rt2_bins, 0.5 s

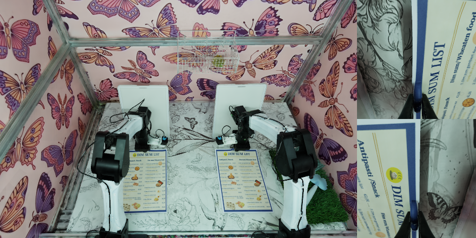R 401 -203 29, 2 1 -100, 100 0 2, 8. L 400 250 31, 2 1 -100, -100 -3 -2, 8. Camera -117 85 888, 64 0 -77, -1 -100 0

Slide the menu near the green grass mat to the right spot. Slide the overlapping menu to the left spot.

0 128 128 128 128 128 128 184 128 128 129 128 128 127 184
